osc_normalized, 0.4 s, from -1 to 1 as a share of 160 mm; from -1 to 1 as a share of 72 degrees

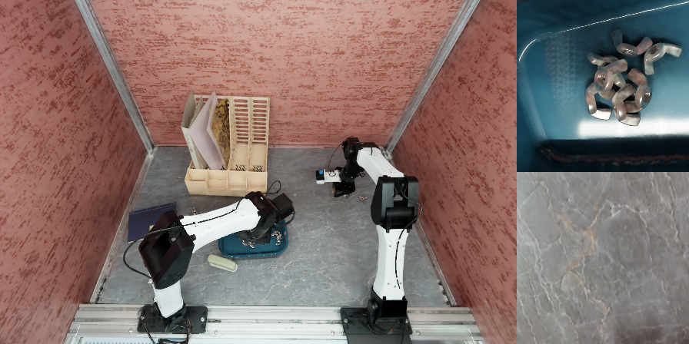R 454 -263 51, 2 17 -98, 100 -9 1, 36. L 232 75 105, 22 18 -96, -12 -97 -21, 33. Camera -135 51 896, 63 0 -78, 1 -100 0

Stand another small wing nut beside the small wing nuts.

[-0.028, 0.000, -0.039, -0.001, 0.013, -0.001, 0.26, 0.002, -0.004, 0.007, 0.000, -0.001, 0.000, 0.25]
